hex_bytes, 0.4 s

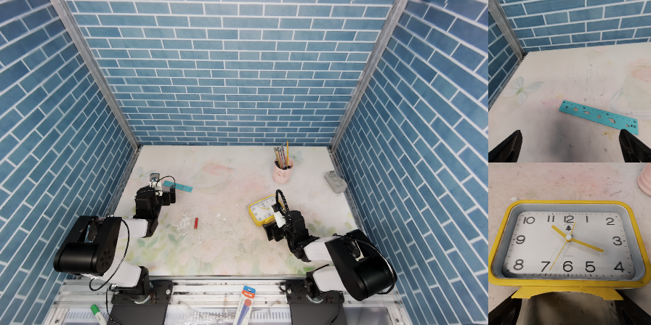R 144 873 403, -37 64 68, 88 0 48, 91. L -360 787 523, -12 36 92, 99 12 8, 92. Camera 899, 1 76 65, 100 -1 0

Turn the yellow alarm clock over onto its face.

7FB7FF803800800800000800800800800800800000
